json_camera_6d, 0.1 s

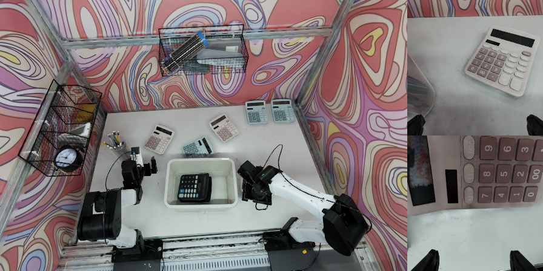R 217 269 934, 4 52 85, 98 14 -13, 63. L -289 112 1041, -4 -50 87, 100 -4 2, 95. Camera 997, -2 -56 -83
{"right": {"position": [0.217, 0.269, 0.934], "rotation": [0.187, -0.842, 0.506, 0.982, 0.140, -0.130], "gripper": 0.063}, "left": {"position": [-0.289, 0.112, 1.041], "rotation": [-0.027, -0.865, -0.500, 0.999, -0.044, 0.023], "gripper": 0.095}}

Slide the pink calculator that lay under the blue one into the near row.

{"right": {"position": [0.217, 0.267, 0.943], "rotation": [0.202, -0.856, 0.476, 0.978, 0.153, -0.140], "gripper": 0.064}, "left": {"position": [-0.289, 0.111, 1.041], "rotation": [-0.027, -0.865, -0.501, 0.999, -0.045, 0.023], "gripper": 0.095}}
